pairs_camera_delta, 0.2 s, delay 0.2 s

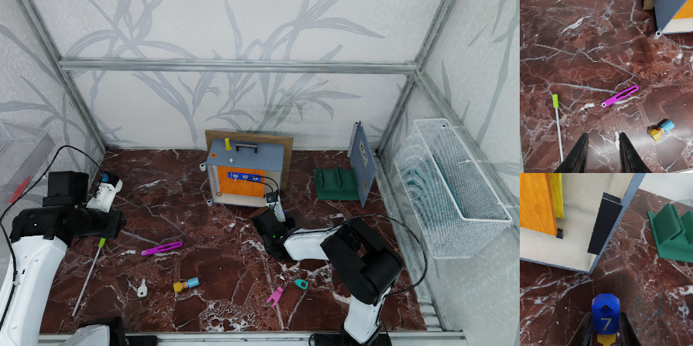R 72 150 973, 18 -23 96, 96 -19 -22, 21. L -365 124 760, 7 15 99, 98 16 -10, 29. Camera 902, 2 -65 -76

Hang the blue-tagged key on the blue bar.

R: position x=-61 y=-48 z=-13 rotation rx=+16.9 ry=-2.5 rz=+5.6 grip=-21 | L: position x=+0 y=+0 z=+0 rotation rx=+0.0 ry=-0.1 rz=-0.1 grip=-1
